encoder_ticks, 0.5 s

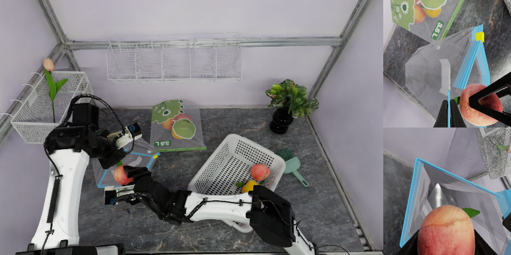R joints 74 125 94 14 23 -52, 243 280 193, 63 73 -26, 54 -18 82, 60. L joints 5 76 88 -76 13 63, 290 288 268, 44 -21 -87, -81 -52 -28, 1. Camera -113 62 872, 64 -1 -77, -1 -100 0
2887,3465,3117,2213,2307,1459,60,2104,2913,3047,1186,2201,2761,1

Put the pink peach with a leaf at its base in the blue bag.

2861,3512,3186,2109,2273,1475,48,2104,2913,3047,1186,2201,2762,0
